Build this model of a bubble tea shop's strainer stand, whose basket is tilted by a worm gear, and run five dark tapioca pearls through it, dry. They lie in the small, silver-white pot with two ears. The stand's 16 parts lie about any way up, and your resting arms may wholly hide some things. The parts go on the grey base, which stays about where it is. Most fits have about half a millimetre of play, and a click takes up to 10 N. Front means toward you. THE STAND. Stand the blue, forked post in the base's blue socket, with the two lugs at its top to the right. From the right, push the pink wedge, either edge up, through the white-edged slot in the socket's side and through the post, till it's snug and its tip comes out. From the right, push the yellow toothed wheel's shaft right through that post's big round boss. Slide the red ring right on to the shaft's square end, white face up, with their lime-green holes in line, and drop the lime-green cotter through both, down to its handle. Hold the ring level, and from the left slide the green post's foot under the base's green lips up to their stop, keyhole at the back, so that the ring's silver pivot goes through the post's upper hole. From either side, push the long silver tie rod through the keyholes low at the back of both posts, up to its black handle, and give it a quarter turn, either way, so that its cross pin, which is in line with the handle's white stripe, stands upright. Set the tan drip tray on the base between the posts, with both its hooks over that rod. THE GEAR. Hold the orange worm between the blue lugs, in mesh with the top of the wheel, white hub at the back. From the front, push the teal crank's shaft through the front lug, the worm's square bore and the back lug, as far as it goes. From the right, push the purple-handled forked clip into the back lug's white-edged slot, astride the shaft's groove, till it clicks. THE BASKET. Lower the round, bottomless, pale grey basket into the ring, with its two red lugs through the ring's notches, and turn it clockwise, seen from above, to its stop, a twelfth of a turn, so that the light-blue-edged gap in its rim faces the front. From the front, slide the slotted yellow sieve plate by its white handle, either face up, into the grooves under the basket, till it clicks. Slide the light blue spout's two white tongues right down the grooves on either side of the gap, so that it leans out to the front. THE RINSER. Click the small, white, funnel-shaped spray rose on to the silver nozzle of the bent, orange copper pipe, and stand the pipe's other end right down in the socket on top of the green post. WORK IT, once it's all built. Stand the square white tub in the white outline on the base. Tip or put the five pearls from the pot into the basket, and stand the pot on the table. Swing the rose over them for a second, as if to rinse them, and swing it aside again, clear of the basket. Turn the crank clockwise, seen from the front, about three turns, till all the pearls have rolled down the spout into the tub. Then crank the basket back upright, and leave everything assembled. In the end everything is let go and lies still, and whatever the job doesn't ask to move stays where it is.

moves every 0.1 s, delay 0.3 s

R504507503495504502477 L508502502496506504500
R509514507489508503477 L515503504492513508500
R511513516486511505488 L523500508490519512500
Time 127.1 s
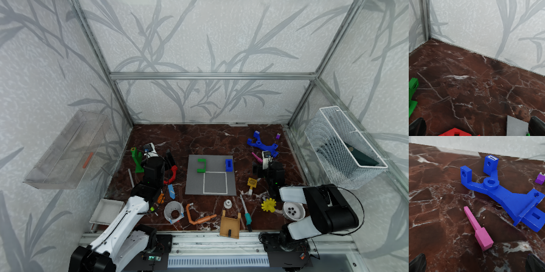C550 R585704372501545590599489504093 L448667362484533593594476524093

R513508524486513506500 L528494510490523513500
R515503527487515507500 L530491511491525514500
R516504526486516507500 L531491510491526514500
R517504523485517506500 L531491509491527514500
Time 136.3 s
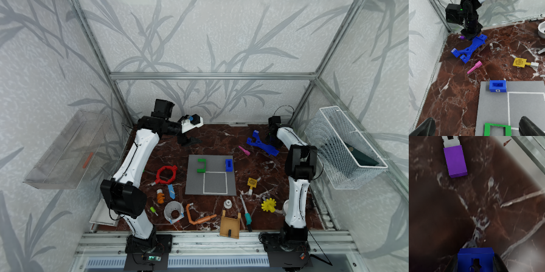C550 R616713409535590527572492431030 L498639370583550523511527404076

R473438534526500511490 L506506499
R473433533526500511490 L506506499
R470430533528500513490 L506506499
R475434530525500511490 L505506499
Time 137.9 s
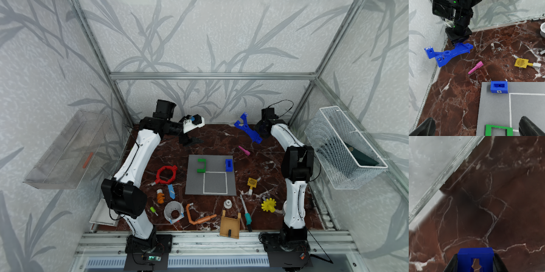C550 R591698425506583556570536438030 L500639371583550524511527405076

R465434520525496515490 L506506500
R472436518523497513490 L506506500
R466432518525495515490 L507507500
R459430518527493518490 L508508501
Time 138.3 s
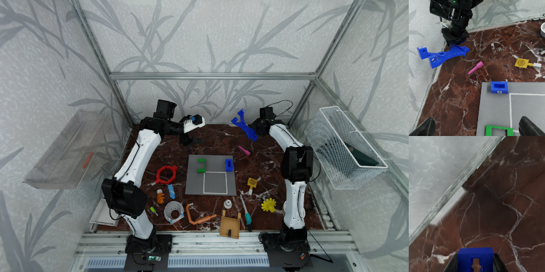C550 R583695428497578563567548444030 L500640371583550524511527405076

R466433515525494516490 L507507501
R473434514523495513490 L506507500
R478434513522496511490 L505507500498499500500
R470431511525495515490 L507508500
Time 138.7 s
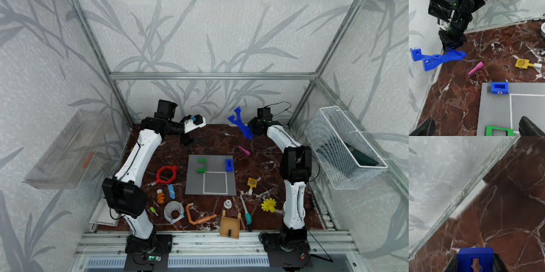C550 R576693430488572568564558450030 L501640371583550524511528405076

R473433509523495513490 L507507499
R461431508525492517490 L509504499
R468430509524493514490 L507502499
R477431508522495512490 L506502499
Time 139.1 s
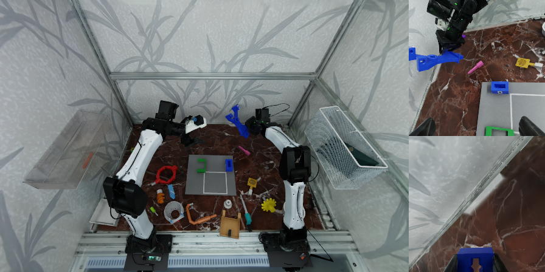C550 R570692432481567572561565455030 L502642372583551524512527404076

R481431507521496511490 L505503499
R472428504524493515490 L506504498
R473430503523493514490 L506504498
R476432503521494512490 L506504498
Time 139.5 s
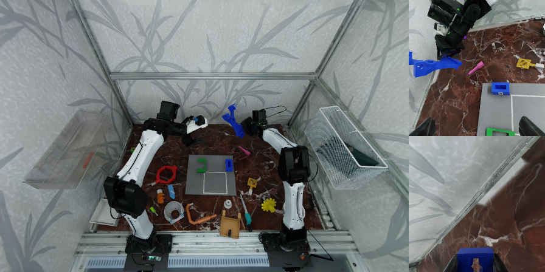C550 R564690432473562574557572461030 L503642372583551525512527405076

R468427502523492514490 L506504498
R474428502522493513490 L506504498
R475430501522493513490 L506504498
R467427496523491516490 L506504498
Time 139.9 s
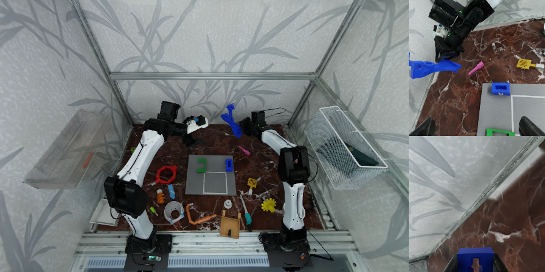C550 R559690432468557575554576465030 L503642372583551525512527405076

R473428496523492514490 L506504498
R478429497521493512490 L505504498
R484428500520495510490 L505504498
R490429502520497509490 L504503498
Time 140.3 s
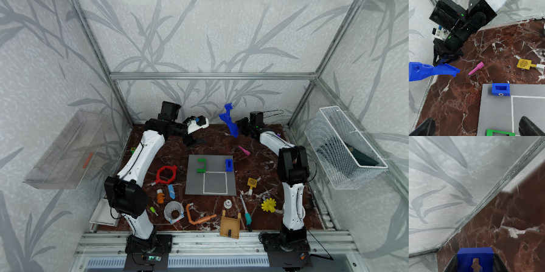C550 R553688431460551576549582471030 L504642372583550525512528405076

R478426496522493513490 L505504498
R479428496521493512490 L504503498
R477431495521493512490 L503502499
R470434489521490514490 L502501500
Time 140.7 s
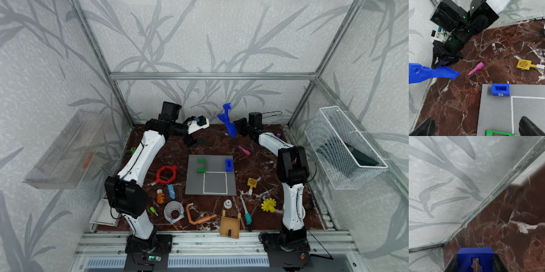C550 R550687431456548576547584474030 L504643372583551525512527405076

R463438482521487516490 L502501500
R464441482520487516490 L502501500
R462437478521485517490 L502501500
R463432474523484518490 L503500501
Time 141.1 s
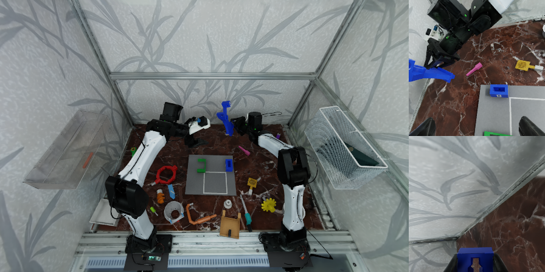C550 R544681429448538577540590483030 L505644372583551524512526404076

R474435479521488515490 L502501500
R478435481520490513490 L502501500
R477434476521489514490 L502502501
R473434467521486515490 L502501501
